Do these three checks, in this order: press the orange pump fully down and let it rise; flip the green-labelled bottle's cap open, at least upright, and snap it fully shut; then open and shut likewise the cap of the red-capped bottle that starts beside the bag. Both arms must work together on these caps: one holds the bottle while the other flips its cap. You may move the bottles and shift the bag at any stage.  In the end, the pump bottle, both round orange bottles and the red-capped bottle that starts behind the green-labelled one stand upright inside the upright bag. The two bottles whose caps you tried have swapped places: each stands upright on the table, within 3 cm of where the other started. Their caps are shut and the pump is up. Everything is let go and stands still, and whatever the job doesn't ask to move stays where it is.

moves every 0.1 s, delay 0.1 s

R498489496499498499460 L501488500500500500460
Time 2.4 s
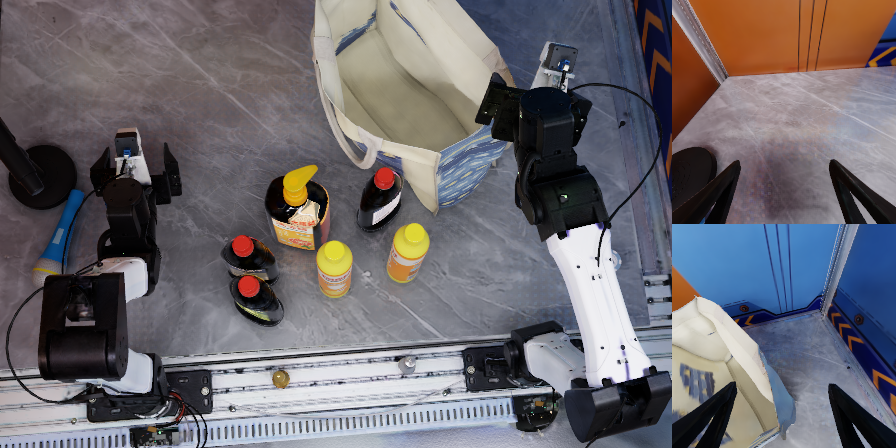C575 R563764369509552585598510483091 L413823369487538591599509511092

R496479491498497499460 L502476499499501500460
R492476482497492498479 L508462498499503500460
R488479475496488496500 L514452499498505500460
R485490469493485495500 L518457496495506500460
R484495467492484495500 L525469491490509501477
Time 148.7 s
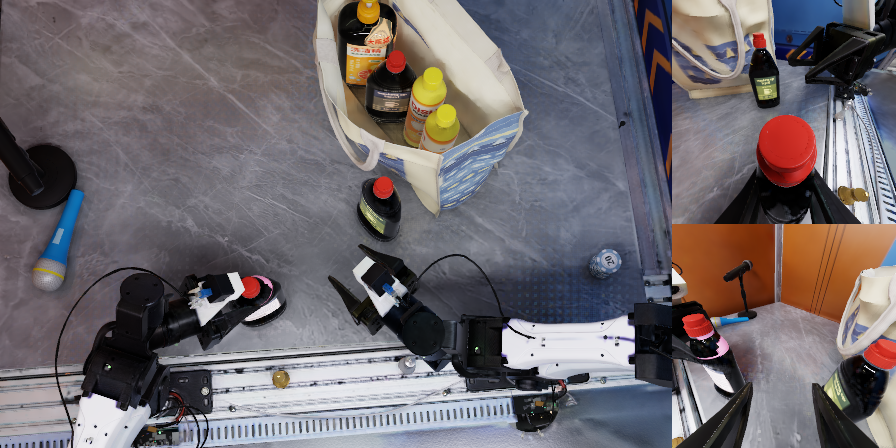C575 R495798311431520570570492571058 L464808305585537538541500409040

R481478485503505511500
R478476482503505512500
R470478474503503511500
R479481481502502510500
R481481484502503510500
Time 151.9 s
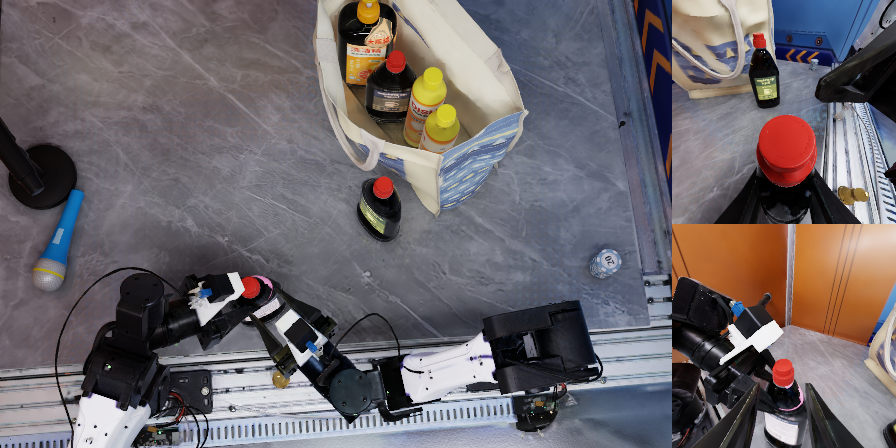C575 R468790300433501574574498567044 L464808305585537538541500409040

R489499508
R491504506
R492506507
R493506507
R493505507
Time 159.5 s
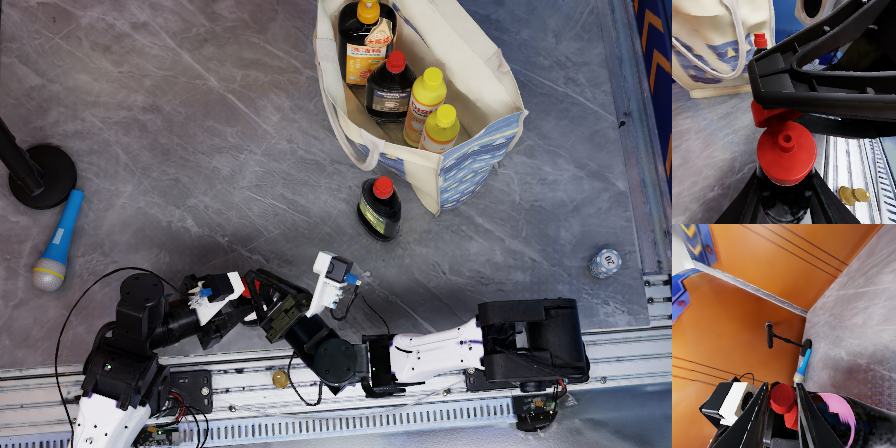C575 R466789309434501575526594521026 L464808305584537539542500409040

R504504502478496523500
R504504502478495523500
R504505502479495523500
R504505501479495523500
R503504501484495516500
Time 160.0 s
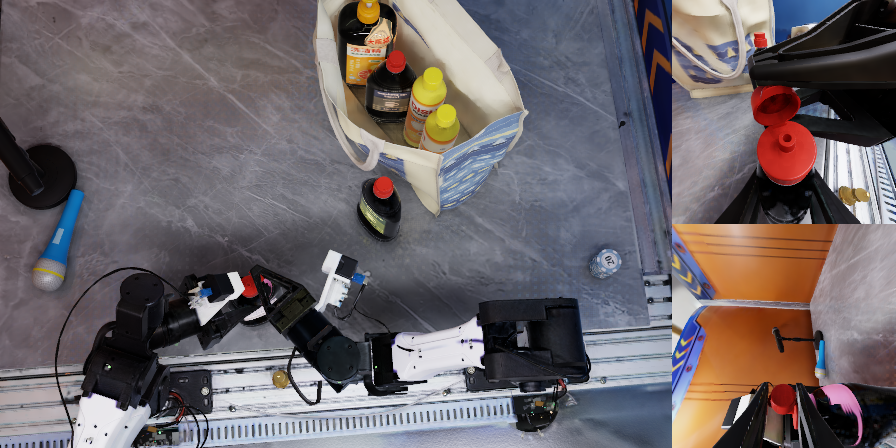C575 R467789310434501575499600498026 L464808305584537539542500409040

R502504500489496511500
R502503500493496506500
R501503500495496504500
R501503499496496503500
R501503499497495503500
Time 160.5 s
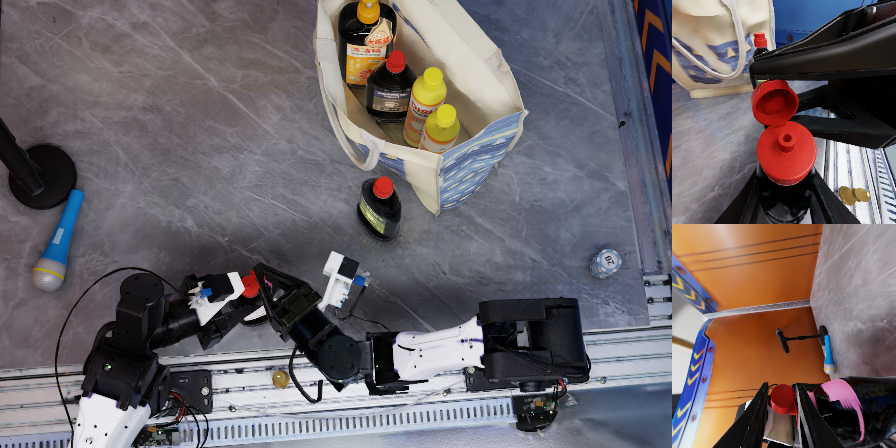C575 R467790310434501575491599491026 L464808305584537539542500409040

R501502499498496502500
R501502499499497500500
R501502499
R501502499
R501502499
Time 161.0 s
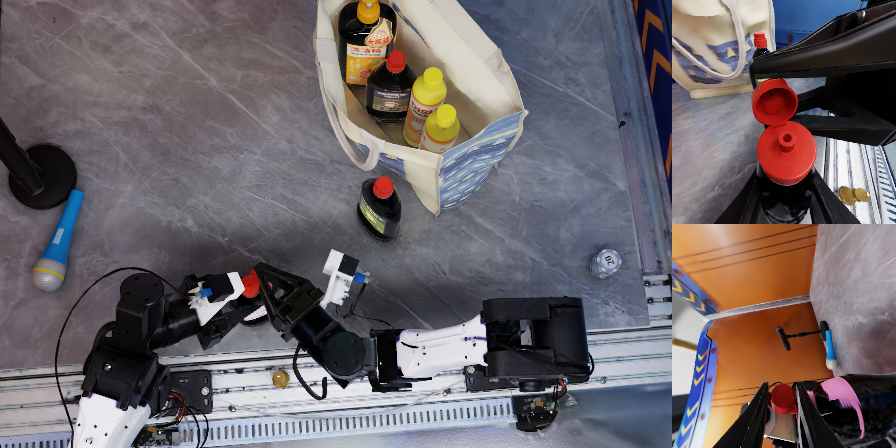C575 R467790310431501573488599488026 L464808305584537539542500409040

R501502499
R501502499
hold
R500502500
hold
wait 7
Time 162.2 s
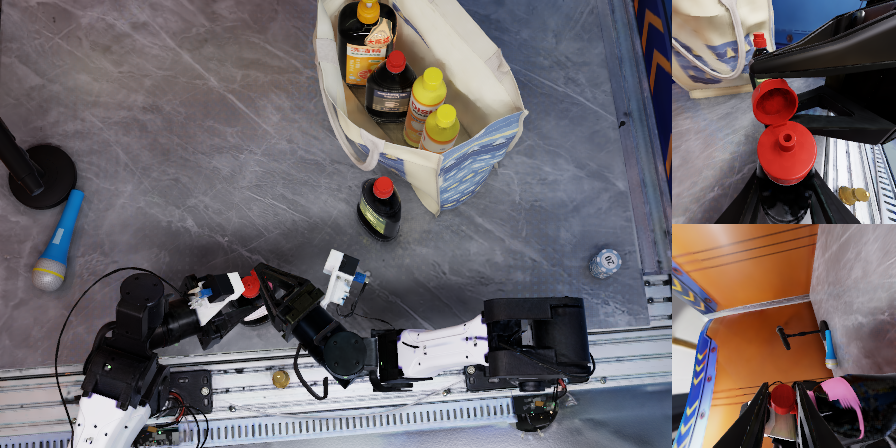C575 R467790310431501572489599488026 L464808305585537538541500409040

hold
hold
R500501500506500494500
R499499499511500488500
R498499498516500483500
R498498498518500480500
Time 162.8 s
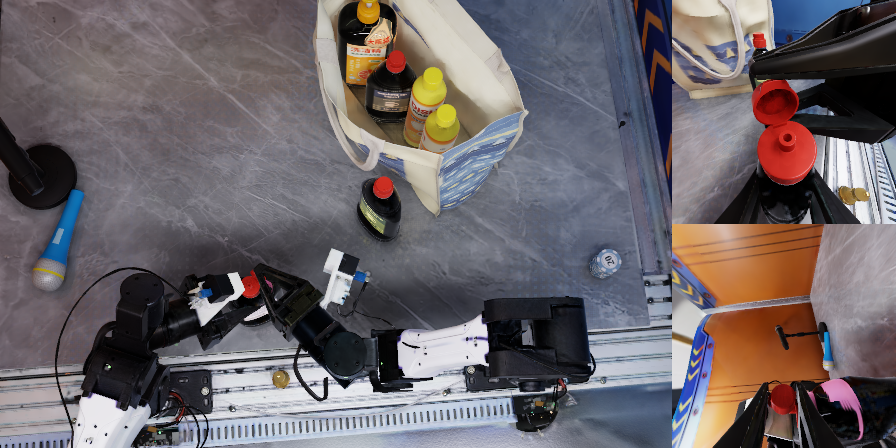C575 R467789309431501572497600496026 L464808305585537538541500409040

R498498498520501478500
R498498499521501478500
R497498499521501478500
R497499499521501478500
R497499499521502478500
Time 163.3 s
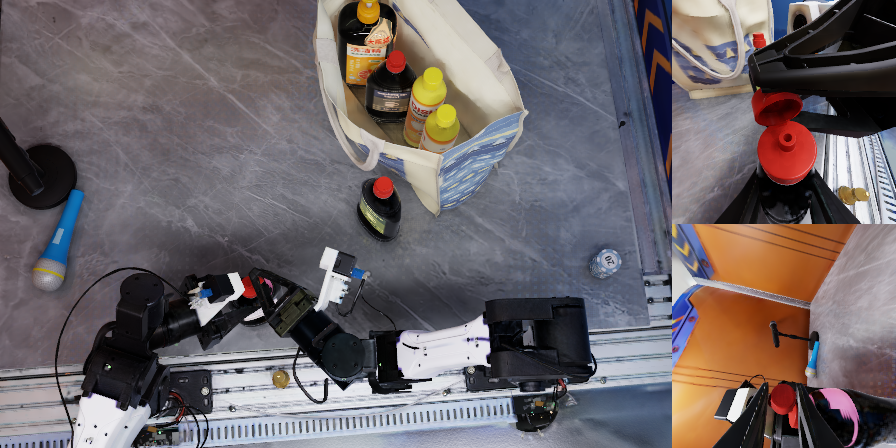C575 R466789308430501572522596519026 L464808305585537538541500409040

R497499499521502478500
R497499499521502478500
R497499499521502478500
R497500500521502478500
R497500499522502478500
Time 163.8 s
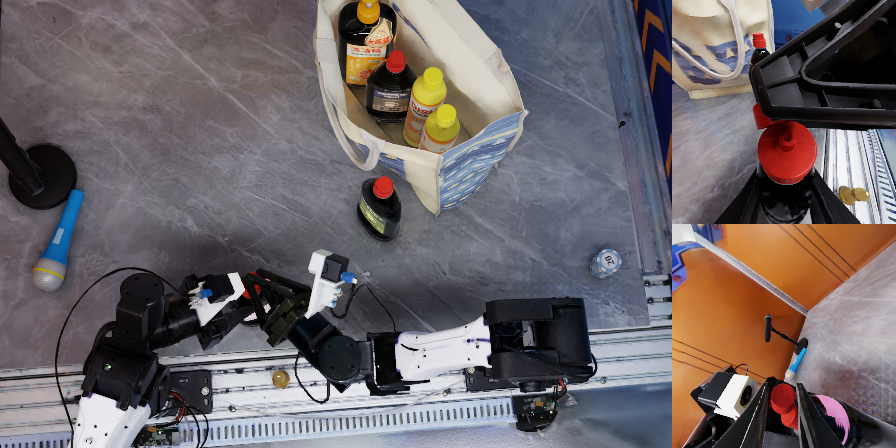C575 R465788307430502572545579541026 L464808305585537538541500409040

R497500499522502479500
R496500499522502479500
R496500500521502479500
R496500500521502480500
R496501500521502480500
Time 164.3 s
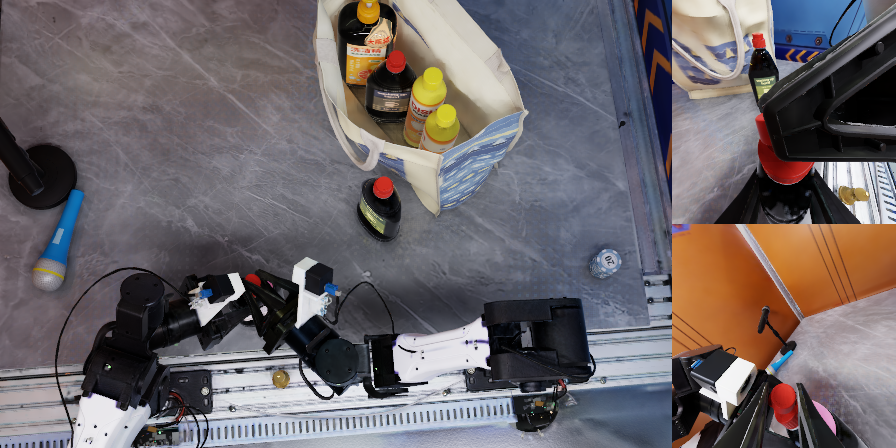C575 R464789306430503571562552559026 L464808305585537538541500409040

R496501500521502480500
R496501500521502480500
R496501500521502480500
R496502500521502480500
R496502500522502480500
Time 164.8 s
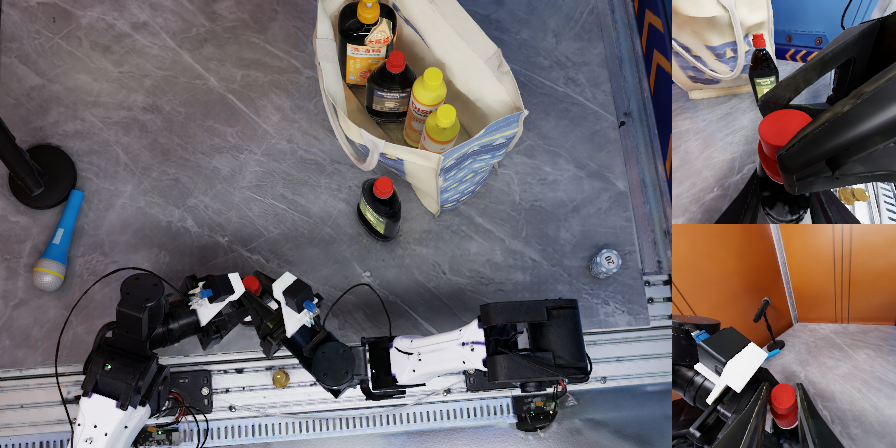C575 R463790305430503572571518568026 L464808305585537538541500409040

R496502500521502480500
R496502500521502481500
R497501500515502487500
R497500501510502492500
R498500501508502493500
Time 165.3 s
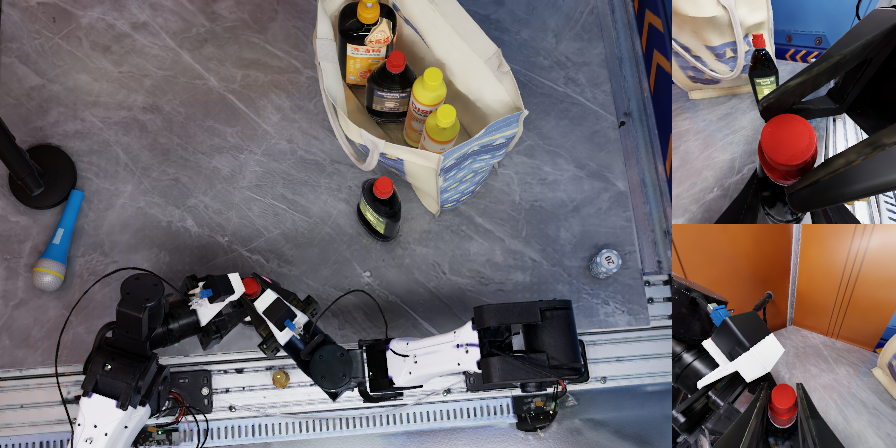C575 R463790305431503572572494569026 L464808305585537538541500409040

R498501502507502494500
R498501502506502495500
R498501502505502496500
R498501502505502496500
R498501502504502497500
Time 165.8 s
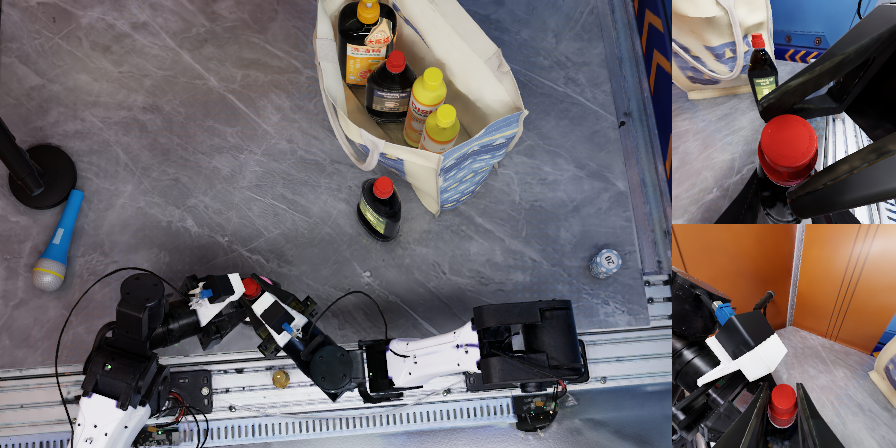C575 R463790305431502572571490569026 L464808305585537538540500409040

R498501502504502497500
R498501501503501498500
R498501501
R498501501
hold
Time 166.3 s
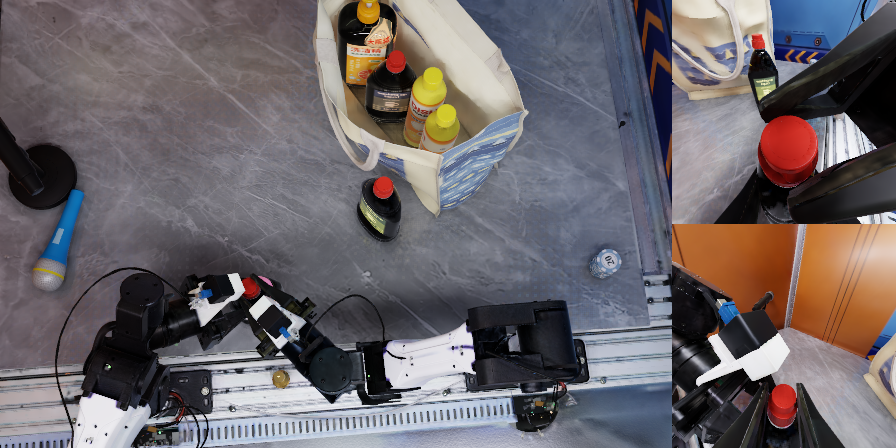C575 R462790305432501573572486568026 L464808305585537538541501409040

hold
hold
R499501500499500500524 L500501500500499501527
R499501500499500500524 L500501500500499501527
R499503499498499501514 L500501500500500501523
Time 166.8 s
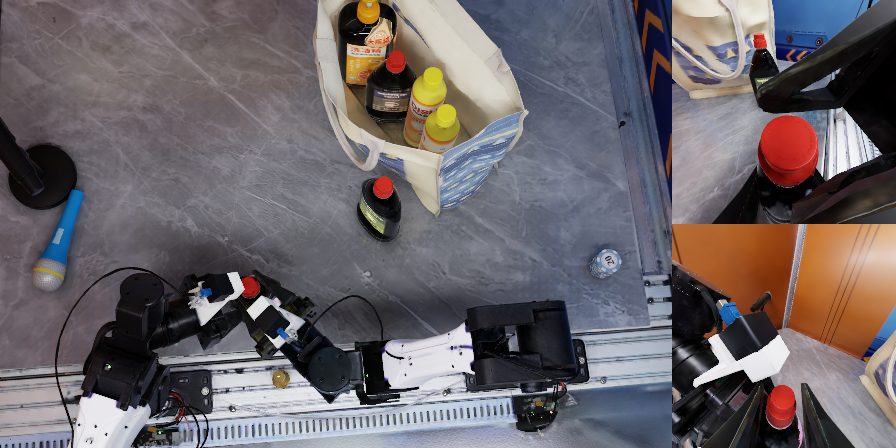C575 R462789306434500575574483565049 L463810305583540539544498410066

R499506497497497501500 L503494500504502499500
R499506496497497501500 L504491501506503498500
R499506496497497501500 L504491501506503498500
R504505491497497501500 L503491502506502498500
R510503486497498501500 L503492501505502498500
